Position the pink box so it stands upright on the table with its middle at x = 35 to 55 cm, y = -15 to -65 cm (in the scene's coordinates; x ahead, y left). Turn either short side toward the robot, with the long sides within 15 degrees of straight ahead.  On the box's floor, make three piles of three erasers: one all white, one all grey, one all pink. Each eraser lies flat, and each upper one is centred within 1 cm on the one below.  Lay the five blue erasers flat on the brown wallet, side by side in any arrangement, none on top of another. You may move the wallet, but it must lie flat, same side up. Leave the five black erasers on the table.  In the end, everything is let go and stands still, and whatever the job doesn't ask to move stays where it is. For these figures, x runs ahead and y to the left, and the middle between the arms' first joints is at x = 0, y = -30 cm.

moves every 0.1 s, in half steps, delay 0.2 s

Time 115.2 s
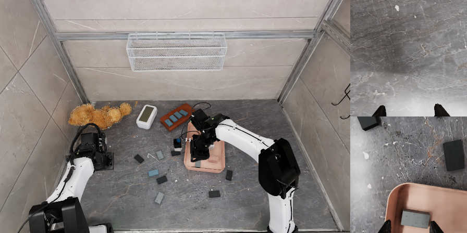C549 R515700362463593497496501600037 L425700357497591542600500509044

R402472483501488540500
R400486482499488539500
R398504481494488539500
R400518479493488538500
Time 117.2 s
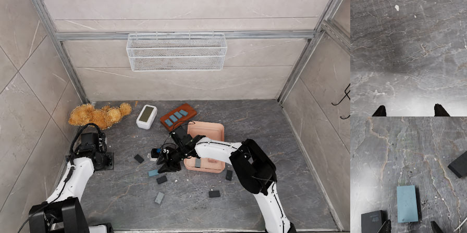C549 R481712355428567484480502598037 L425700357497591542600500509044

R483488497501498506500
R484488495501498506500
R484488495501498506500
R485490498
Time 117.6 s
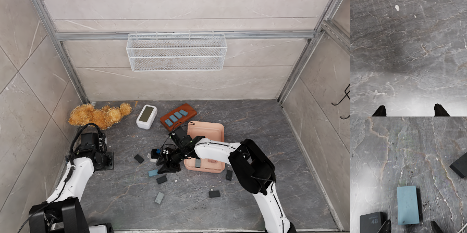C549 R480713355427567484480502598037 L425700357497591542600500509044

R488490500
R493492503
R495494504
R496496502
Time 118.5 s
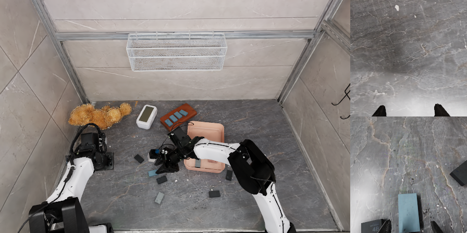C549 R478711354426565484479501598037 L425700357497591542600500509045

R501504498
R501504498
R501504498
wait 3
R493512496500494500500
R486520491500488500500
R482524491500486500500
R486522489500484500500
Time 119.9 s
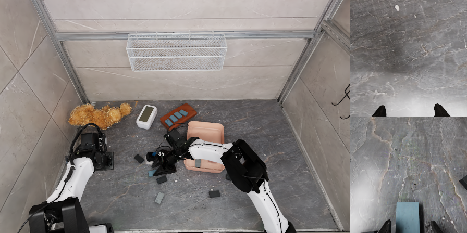C549 R475716353427565479473501596037 L425700357497591542600500509045

R489512491
R490512494
R491504499
R495498504
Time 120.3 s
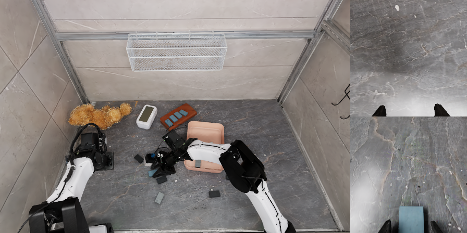C549 R474718352428565477471502596037 L425700357497591542600500509045

R496494507
R497494505
R497496505
R498496503
R498498503
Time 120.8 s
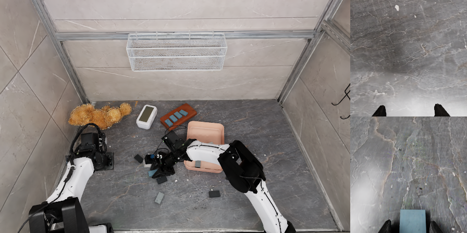C549 R474718352428565477471502596037 L425700357497591542600500509045

hold
hold
hold
hold
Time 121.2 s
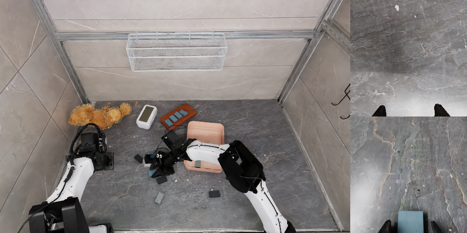C549 R473718352427565477471501596037 L425700357497591542600500509045

hold
R502502501500500500473 L507500497497502501500
R500502500500500500473 L513498494
R500500500500500500486 L521498489496504500500
R500500500500500500488 L527496486496506500500
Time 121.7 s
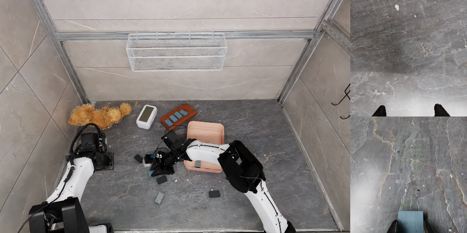C549 R473718352427565477471501596024 L425701357497591541600500509045

R498482503502500504488 L535494482496508500500
R496464507506500506488 L540494478497510501500
R500436507507500507490 L545496474496510500500
R503406507508500510490 L548502469493510500500
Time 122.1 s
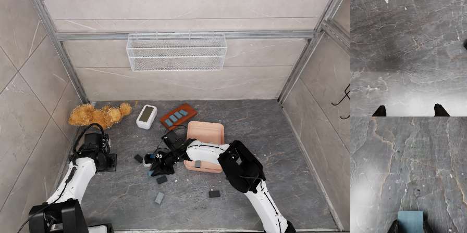C549 R473718352427565477471501596023 L429701355498592539600500505045

R503404507508500510490 L535502475493506500500
R511392528509508508490 L534504472493506500500
R521394549507516507490 L537504471493506500500
R529412551504518505490 L536504473494508501500
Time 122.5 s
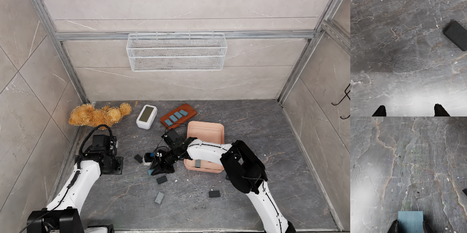C549 R473713352427564478471500596023 L436701352501593537600500499045

R540426565503526502490 L536504473494508501500
R542436572503530499490 L533506474494506501500
R544438580503534499490 L537506471493506500500
R533440563504526500490 L525504478494504501500
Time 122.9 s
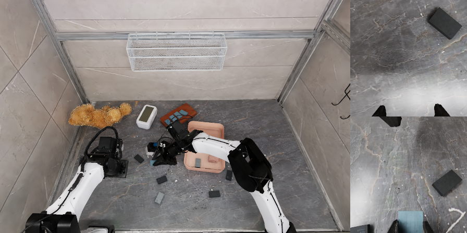C549 R476706360424563484479499598023 L442701348503594534600500493045

R536440567506528501490 L524504480494504501500
R535440572506530501490 L528506478494504501500
R542440583507534500490 L536506473494506501500
R535440569509528501490 L525504478494504501500
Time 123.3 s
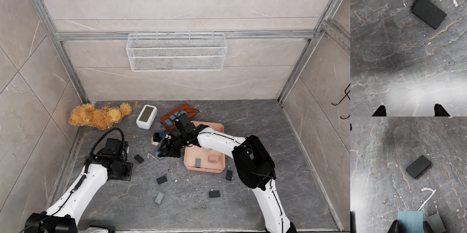C549 R482704370423564493492500600023 L447702345504595531599500489045

R537444573507530500490 L523504479494504501500
R539450574506532499490 L524504480496504502500
R543448586504536500490 L532506475494506501500
R537458568504530500490 L524506480496504502500
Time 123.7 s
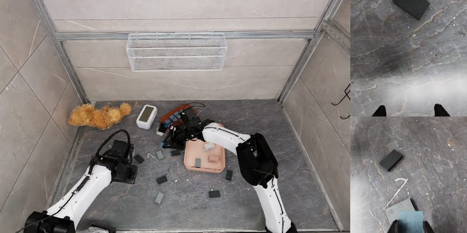C549 R487700381423564505506500600023 L452703342505596528599499484045

R544470570502530497490 L522506481496504502500
R544478573502532497490 L524506477493504503500
R546474585502536497490 L530508474493506503500
R540486568499530497490 L520508479493504503500
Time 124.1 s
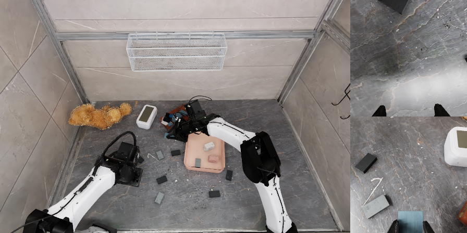C549 R492695392424563516520499598023 L457704340506596526598499480045

R544500570498532496490 L522510481493502503500
R545510571496532495490 L523512479493504503500
R548508585496536495490 L530514474492506505500
R543504567499530494490 L520512479492504505500
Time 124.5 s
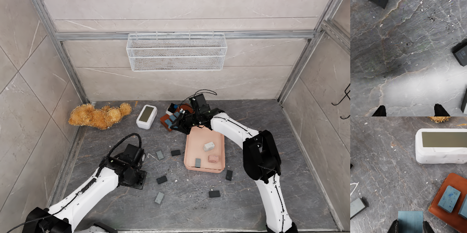C549 R496693401426562525531498595023 L461704338507597525597499476045

R546502569499532494490 L520514479492502505500
R548504570498534496490 L523514479492504505500
R550504586498538496490 L529514476492506505500
R546506566498532496490 L521510482494504506500
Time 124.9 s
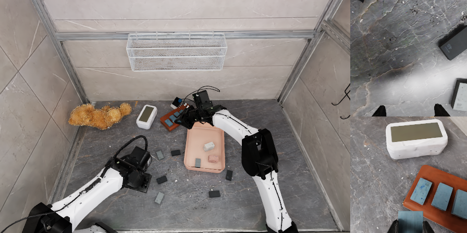C549 R502694412430563534544499590023 L465705335507597522596499472045

R549508569496532495490 L520510484494502506500
R551508570496534495490 L522510483495502504500
R551504584498538496490 L528510482495504504500
R549508561498532496490 L519506488
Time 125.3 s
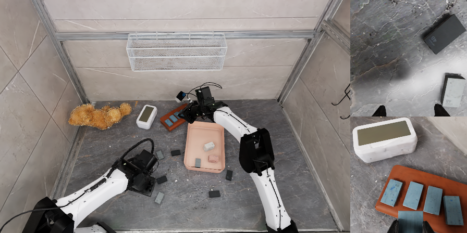C549 R507694424436563544557500582023 L470707331507598518595499468045

R553514562496532495490 L521506489496504502500
R554520565494534494490 L526506488496504502500
R546514566498532496490 L528506489498506503500
R547524549494528494490 L531504489498506503500
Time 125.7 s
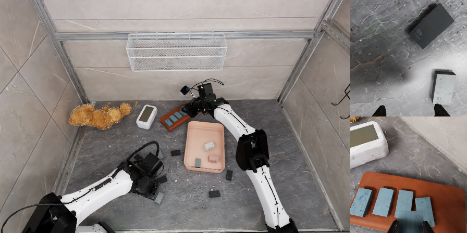C549 R511695433442563551566500575023 L473709329507599516594499466045

R547534530490526494490 L534504491499504502500
R539540524490522494490 L534502495499504502500
R532540525494518494490 L529502499
R526536526496514495490 L524500503501500498500
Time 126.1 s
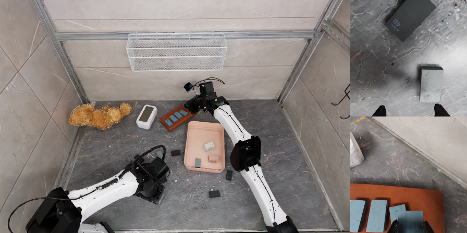C549 R516698441447563557574501568023 L477711325505599512592500461045

R523522524500512496490 L520496506
R518512523502510497490 L518496504503500499500
R517504522507508497490 L518498504
R514502523507508497490 L518498504
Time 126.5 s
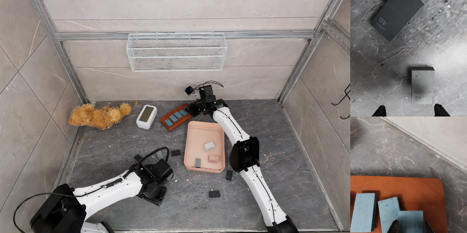C549 R517706441450567556576503565023 L479712324505599511592500460045

R515506521507508497490 L517496506503502499500
R515504521507508497490 L515494507
R514504518506508499490 L514494509
R514504518507508500490 L512494507
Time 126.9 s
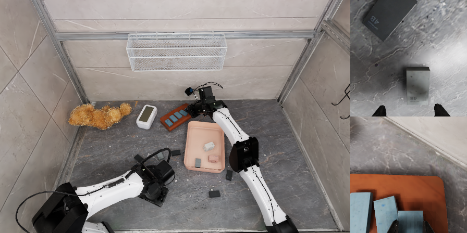C549 R518708441451567556576502564023 L480713324504599511591500460045

R514504518508508498490 L512494507
R514504518507506497490 L512494507
R514504516506506499490 L509496508
R515504514506506499490 L504498505
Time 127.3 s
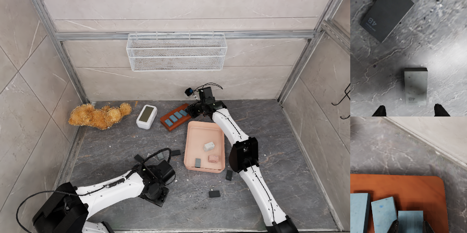C549 R517709442451566556577502564023 L481712324505599511591500459045

R515506514504506498490
R516504512504506498490
R515498507502506497490
R512498500499504497490
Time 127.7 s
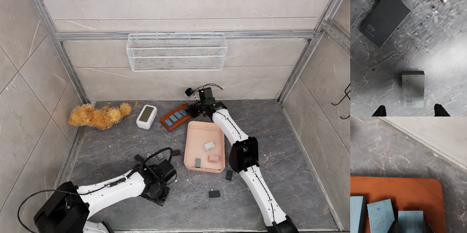C549 R518710444451565558577501564023 L482712325505599512591500459045

R506494494
R501486494
R500486496
R499488497
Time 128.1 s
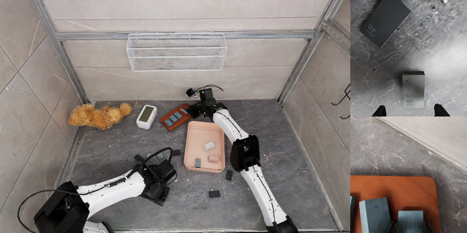C549 R519711444452565559578500563023 L482712325505599512591501459045

R499486497
R498488499
R498488499
R497488501
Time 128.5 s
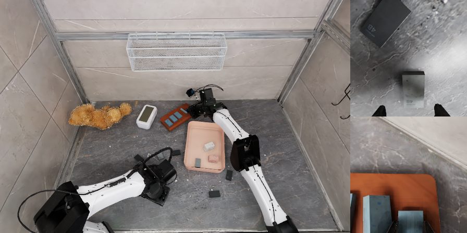C549 R520711444453566558578501562023 L482712325505599512591501459045

R499488502
R498490503
R498490503
R498490503
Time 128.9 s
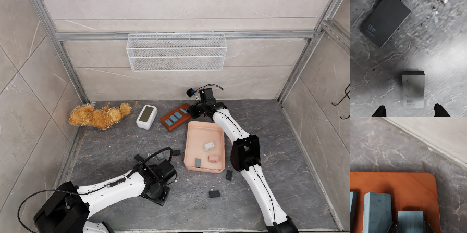C549 R520711443453567558578501562023 L482712325505599512591501459045

R500492504
R499492506
R497492508
R496492507
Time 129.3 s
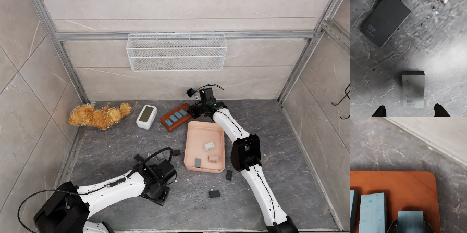C549 R520711443453567558578501562023 L482712325505599512591501459045

R497492508
R499494506
R500496504
hold
hold
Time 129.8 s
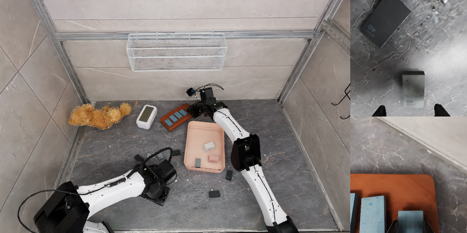C549 R520710444453566559578501562023 L482712325505599512591501459045

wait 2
L502510501
L504520500500498500500
L506526501
L504526500
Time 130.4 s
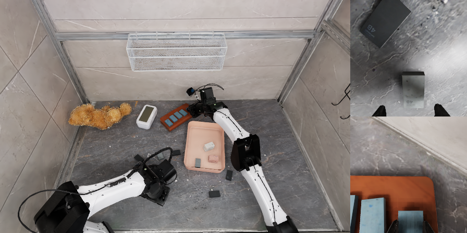C549 R520709444453565559578500562023 L482712325505599512591501459045

L498526499
L495528497
L493530496
L492530495
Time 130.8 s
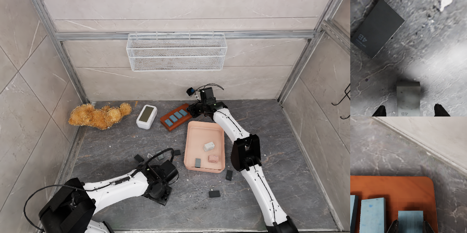C549 R520709444453565559578500562023 L484715326506599513591500459045

L492524495
L492518495
L490514494
L488514493
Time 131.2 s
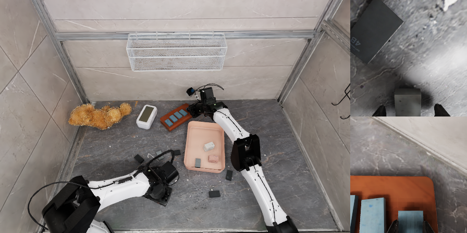C549 R520709444453565559578500562023 L484717326506599513591500459045

L488514490
L488512490
L490510494
L495504497
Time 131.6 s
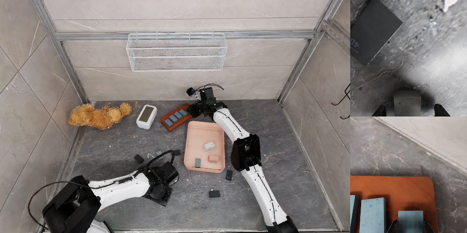C549 R520709444453565559578500562023 L484718326506599513591500459045

hold
hold
hold
R498510499 L498502499500500500466
R499516497497500498490 L500500500500500500466
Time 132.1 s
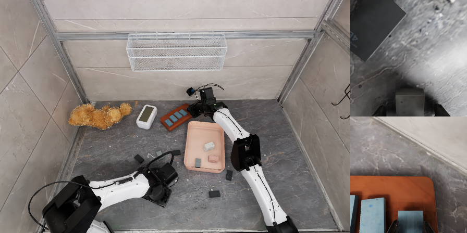C549 R520709444453565559578500562023 L483719325505599512591500460045

R501516498497500498514 L500500500500500500482
R503512499498502499509 L500498500500500500489
R504520498497502498506 L502490504502500497489
R503530495493502496500 L504482505503500495488
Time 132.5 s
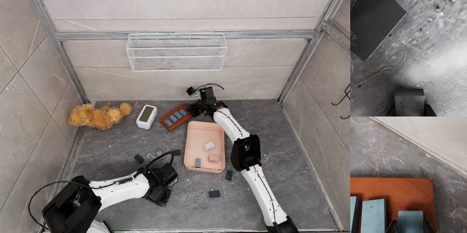C549 R519708444452564560578500562030 L483719325505599512592500460023

R502482501502502501500 L505458503504500493490
R500450504508502503500 L503436502504500493490
R504438498 L512436510503498495490
R506408494508500503500 L522446518
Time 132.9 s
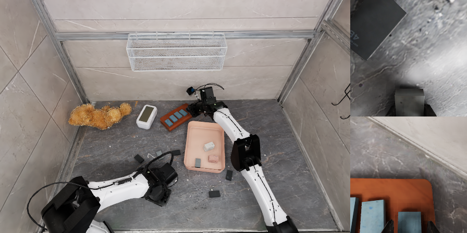C549 R520709444453565560578500562032 L483717325506599513592500460023

R508392495510500504500 L522466518
R513408487506502501500 L531472526499494502490
R518426478503504499500 L543470537498492503490
R537448460495508497511 L557460552499488502490
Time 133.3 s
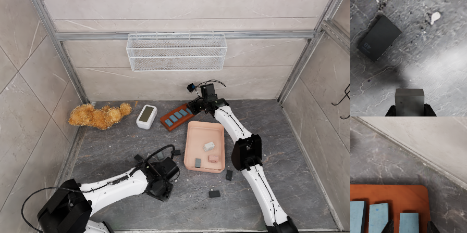C549 R520700444452563562578499562032 L486710328508599515592499461023

R550456454498514496511 L564456557500488500490
R547460466501514498507 L544466539500490500490
R554462470504516498500 L536472530499492502490
R558470468504518498500 L531476526496492502490
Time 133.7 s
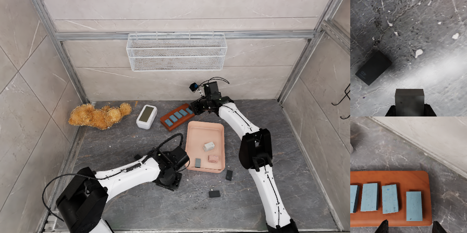C549 R524696436455568559580500560043 L495705337507599515594499466023

R569488451498520496500 L539472532496492502490
R556484464499518497500 L531476526498494503490
R555478466501518498500 L530480524498494503490
R558480461501518498500 L531484526498492503490
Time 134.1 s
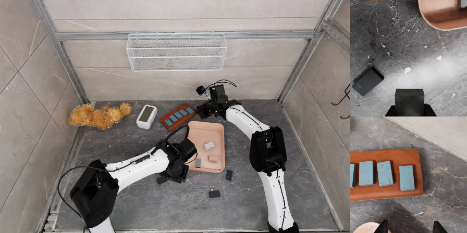C549 R533695428461571559584500555043 L501702342506599515595499470023

R567490445495520497500 L540486534498492503490
R558486461497518498500 L532488527499494502490
R557484462499518497500 L532490527498494503490
R560492453497518498500 L534490528498492503490
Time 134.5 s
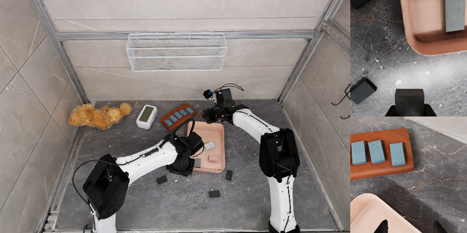C549 R541695420467573560588500548043 L507701348505599515596499474023

R570500438493520496500 L543490537498492503490
R556496455495518497500 L533492526499494502490
R558492456495518497500 L530492524498494503490
R560498450495518497500 L530492524495492504490
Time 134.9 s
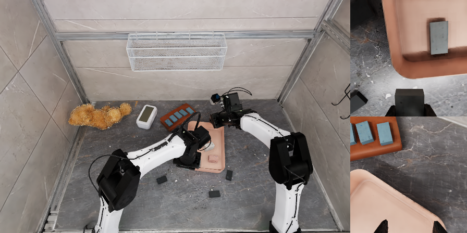C549 R551694411474576560592500540043 L514700355505599515597499478024

R570506433490520496500 L541492533498492503490
R558504449492516497500 L528496523498494503490
R557500451492518497500 L521498516497494505490
R559506443489518495500 L518496513495494504490
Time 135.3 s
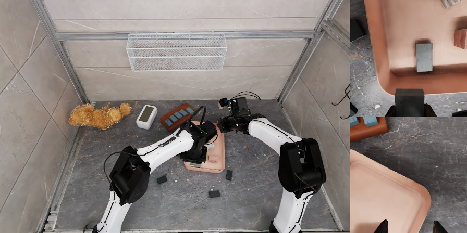C549 R558694404479578559594500534043 L520699360504599515598499481024

R569514428484520495500 L525494520498494503490
R559512440486516496500 L518498513498496503490
R560512438486516496500 L512502507497496505490
R561516432486518496500 L507506504494498506490
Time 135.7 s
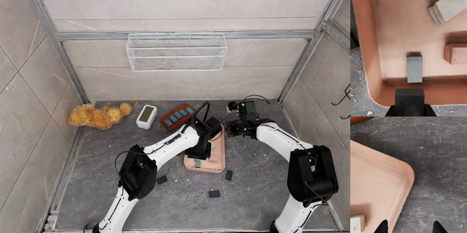C549 R566694397484580558596500527043 L524699364504599515599499484024

R569520420483520497500 L512508507497498505490
R558514435486516496500 L508508505
R557512436485516498500 L504514500
R559518433483516497500 L503520499
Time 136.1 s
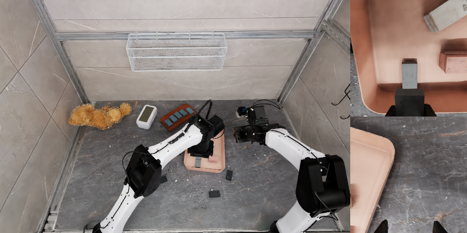C549 R575694388489582556598500519043 L526700366503599514599499485024

R567524419481518497500 L504526500
R554520430482514498500 L503528499
R551520430482514498500 L501536498
R553520427482514498500 L501538498
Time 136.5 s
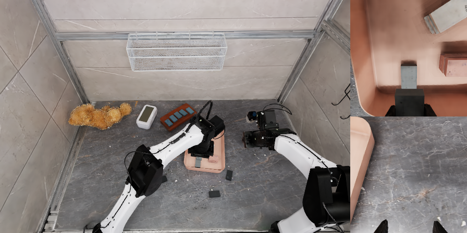C549 R585695379495585552600500510043 L526702366502599513599500486024

R563524414479516499500 L503540499
R550522428482514498500 L504530500
R541522434482510498500 L505528503
R534524439483508501500 L506526501
